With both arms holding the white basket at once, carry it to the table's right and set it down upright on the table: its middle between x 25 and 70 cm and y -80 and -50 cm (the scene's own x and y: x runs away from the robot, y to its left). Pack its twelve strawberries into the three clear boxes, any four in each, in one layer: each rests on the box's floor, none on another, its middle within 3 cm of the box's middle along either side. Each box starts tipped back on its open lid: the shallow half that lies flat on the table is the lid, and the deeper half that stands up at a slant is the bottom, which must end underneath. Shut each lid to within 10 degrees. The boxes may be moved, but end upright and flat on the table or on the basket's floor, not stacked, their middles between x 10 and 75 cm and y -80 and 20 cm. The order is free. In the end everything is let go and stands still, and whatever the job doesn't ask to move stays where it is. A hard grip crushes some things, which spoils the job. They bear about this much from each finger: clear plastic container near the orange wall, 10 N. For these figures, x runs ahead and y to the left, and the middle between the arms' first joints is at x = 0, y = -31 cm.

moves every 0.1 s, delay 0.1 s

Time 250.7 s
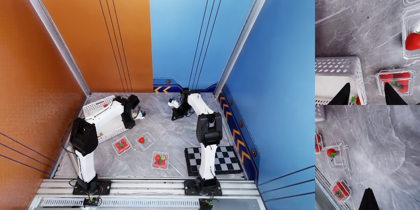C550 R523694379451587492575546548000 L448697372494599510548511413053

L475490529512473494500
L475490529512473494500
L475489530512473494500
L474489531512473494500
L474489531512473495500
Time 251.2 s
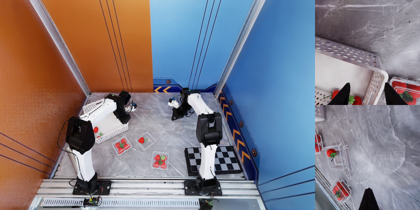C550 R523694379451587492575546548000 L437697382495598517574515435053

L474489532512473495500
L474490534512473495500
L474490536512472495500
L474492537512472495500
L474496537511472495500
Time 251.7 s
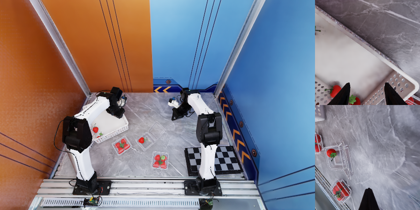C550 R523694379451587492575546548000 L426694391494596526592516465053

L473498536510472495500
L473497536511472495500
L472496536511472496500
L471495536511472496500
L471495536511472496500
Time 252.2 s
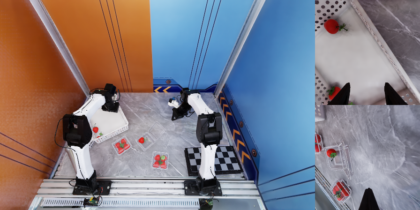C550 R523694379451587492575546548000 L415695401489594531599512498053

L470497535511472496500
L470497534510471496500
L470497534510471496500
L470498533510471496500
L469500528509471496500
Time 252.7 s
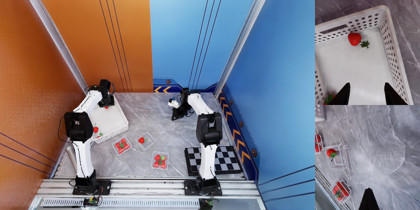C550 R523694379451587492575546548000 L405693414484591537595504532053

L471505524508471496500
L473510522507472496500
L480517517505479498500
L485520513503487499500
L489519511502493501500
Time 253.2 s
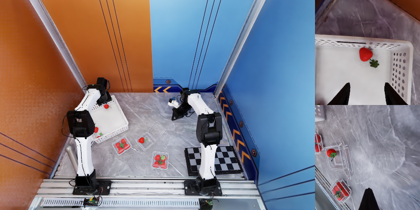C550 R523694379451587492575546548000 L397697420478590537582497557053

L491516512503495501500
L492516512502497502500
L492517510502497502500
L492517509501498502500
L492516509502498502500
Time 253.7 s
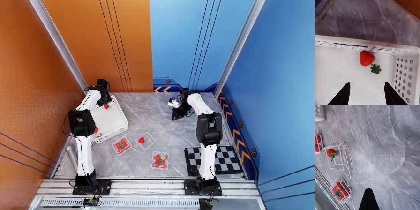C550 R523694379451587492575547548000 L395701422478590538581496559053

L492516509501498502500
L492516509501498502500
L494513508
L494509507
L495505507502499502500
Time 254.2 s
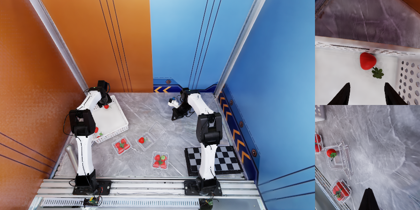C550 R523694379451587492575547548000 L394704423477590537580496559053

L495504507502499502500
L495505506
L495505505
L495505505
L497505503
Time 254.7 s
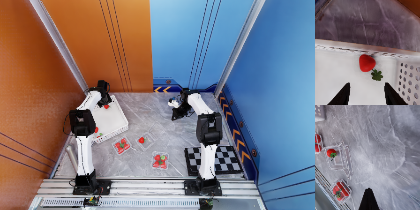C550 R523694379451587492575547548000 L394705425477589539580495560053

L498503502
hold
L500497501
L500497501
L501497501
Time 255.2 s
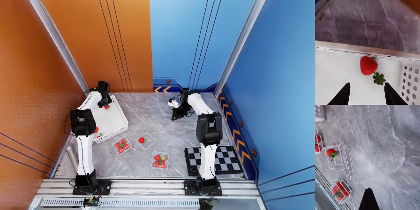C550 R523694379451587492575547548000 L393706425475589538580496560053

L501497500
L501497500
L501497500
L501497500
L501497500
L501498500
L501497500
L501498500
L500497500
L501498500
L501498500
L500498500
L498507504
L495516508501499499500
L493524512
L491532513500498498500
L491535512
L493531509
L495525509
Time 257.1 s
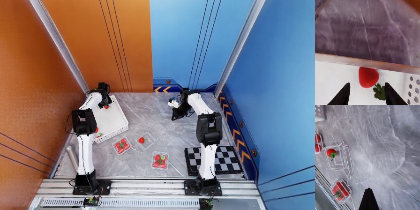C550 R523694379451587492575547548000 L390713428475589538579496561053

L497521510
L498517508
L499516505
L499514502
L499513502
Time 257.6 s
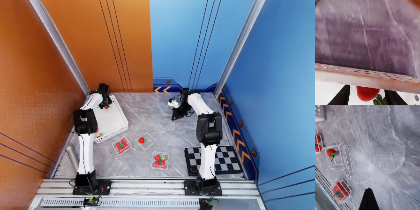C550 R523694379451587492575547548000 L390716430475588539579495562053

L499513502499501498495
L499513501499501498495
L500512501498501498494
L501508500499501499494
L502504500499501500494
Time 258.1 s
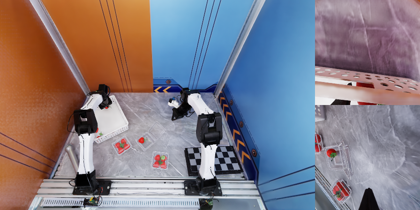C550 R523694379451587492575547548000 L389719431476589539578494562044

L501500498499501500494
L501499498499500500494
L501499498500500500494
L501499498500500500494
L501500498500500500494
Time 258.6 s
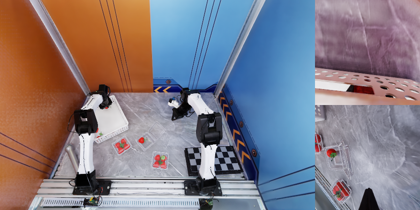C550 R523694379451587492575547548000 L389719431476589539579494561036

L501499499500500500494
L501499498499500500495
L501498498499500500495
L501498498499500500507
L501498499
L504485492
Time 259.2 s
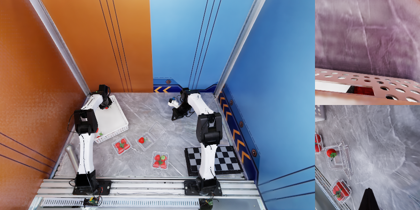C550 R523694379451587492575547548000 L389719431476589539579494561035

L508472486
L511450479
L513430478
L517419480503500500500
L519417480504500500500
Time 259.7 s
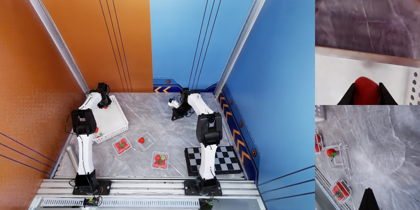C550 R523694379451587492575547548000 L393706424477591536580496560035

L525439477503506501500
L530461472502511501500
L530480471501513501500
L532488477502516501500
L534489484505517501500
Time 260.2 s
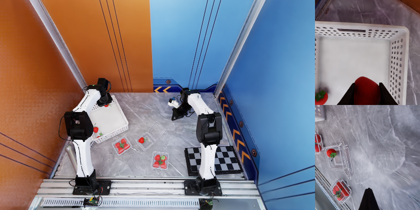C550 R523694379451587492575547548000 L404693412481591536586498550035

L536488485507518500500
L528485493508513500500
L528482494509513499500
L530483492509514499500
L535487484507516500500
